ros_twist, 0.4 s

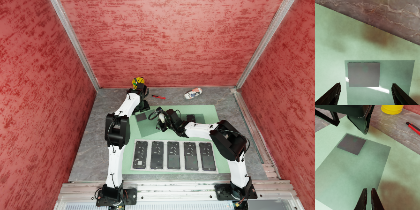R 414 68 59, 60 52 -61, 66 -75 1, 4. L 493 195 66, 23 4 -97, 32 -95 3, 77. Camera -86 87 883, 61 -1 -79, -4 -100 -2

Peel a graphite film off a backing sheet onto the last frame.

right_twist: {linear: {x: -0.001, y: 0.001, z: -0.008}, angular: {x: 0.01, y: 0.01, z: 0.00}}
right_gripper: {position: 0.004}
left_twist: {linear: {x: -0.004, y: 0.000, z: -0.021}, angular: {x: 0.00, y: 0.01, z: -0.01}}
left_gripper: {position: 0.077}
